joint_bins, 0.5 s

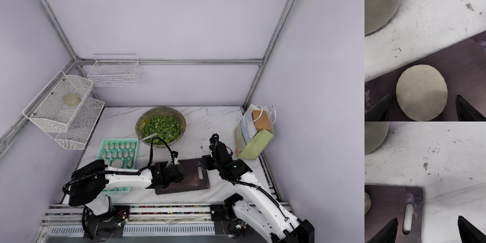R joints 27 48 40 -44 12 13, 226 -217 140, 61 11 -78, 18 -98 0, 79. L joints -70 97 52 -18 -32 -43, 207 -18 52, 62 -21 -76, -32 -95 -1, 79. Camera -131 -60 876, 64 -1 -77, -1 -100 0

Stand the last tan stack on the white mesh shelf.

128 128 128 128 128 128 220 128 128 128 127 129 128 186
